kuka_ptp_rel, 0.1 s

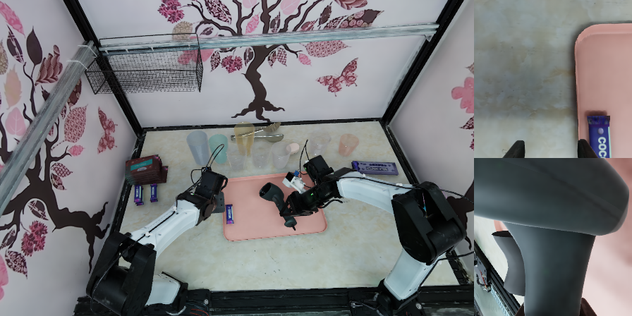R joints 28 103 61 -33 -42 14, 262 -41 73, -13 69 -71, 27 -67 -69, 34. L joints -25 79 43 -25 -12 -25, 304 216 79, 52 3 -85, 8 -100 1, 40. Camera -120 76 886, 60 5 -79, 2 -100 -5

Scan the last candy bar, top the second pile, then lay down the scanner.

R: GRIP(0.0)
L: PTP_REL {A1 -3.23, A2 0.49, A3 0.42, A4 -0.46, A5 -1.68, A6 -2.51}
L: GRIP(40.0)
